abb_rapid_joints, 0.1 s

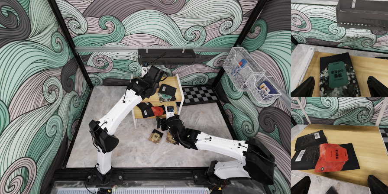R joints 55 78 44 4 34 24, 299 -45 192, 88 26 -40, 25 -97 -9, 93. L joints -41 110 127 -59 -41 -31, 430 74 372, 86 12 -50, 15 -99 1, 88. Camera -131 74 890, 64 0 -76, 0 -100 0
T_ROB_R: MoveAbsJ [54.7,77.8,43.5,4.4,34.3,23.7], vmax, fine, tool0;
T_ROB_R: g_MoveTo 92.7;
T_ROB_L: MoveAbsJ [-40.7,110.0,126.9,-58.9,-41.2,-30.7], vmax, fine, tool0;
T_ROB_L: g_MoveTo 87.7;

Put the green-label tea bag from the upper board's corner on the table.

T_ROB_R: g_MoveTo 93.0;
T_ROB_L: MoveAbsJ [-40.7,109.6,126.3,-58.4,-41.2,-30.9], vmax, fine, tool0;
T_ROB_L: g_MoveTo 87.5;
